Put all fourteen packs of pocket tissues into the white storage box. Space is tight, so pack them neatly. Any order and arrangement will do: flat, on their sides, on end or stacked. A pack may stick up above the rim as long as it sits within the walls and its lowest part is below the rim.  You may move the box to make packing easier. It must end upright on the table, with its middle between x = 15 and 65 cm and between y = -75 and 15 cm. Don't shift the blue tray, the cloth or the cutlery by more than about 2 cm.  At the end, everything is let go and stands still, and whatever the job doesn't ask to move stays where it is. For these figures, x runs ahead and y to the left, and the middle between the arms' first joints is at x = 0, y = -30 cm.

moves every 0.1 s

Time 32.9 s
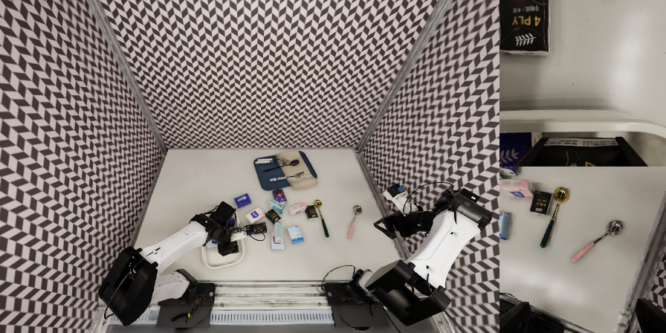C551 R615667328479588543592503538089 L484713322536593506520498402053

L500523502
L500518501
L499515501
L498510500
L497508499
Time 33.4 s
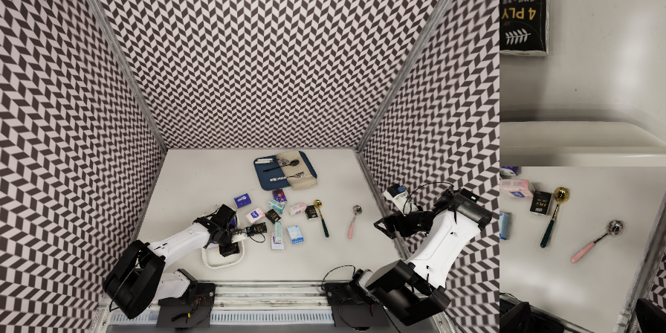C551 R615667328479588543592503538089 L485718323538592508520500402053

L497507497
L496507496
L496508495
L495508494
L496506495499499501521
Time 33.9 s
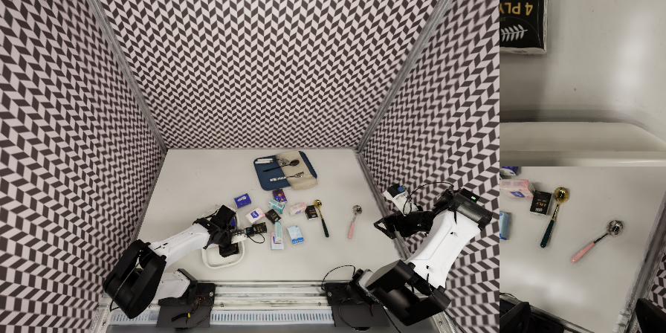C551 R615667328479588543592503538089 L484719322537592507520499402056

L498503498500499500521
L499500500500499500514
hold
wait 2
L500470501
L501441501
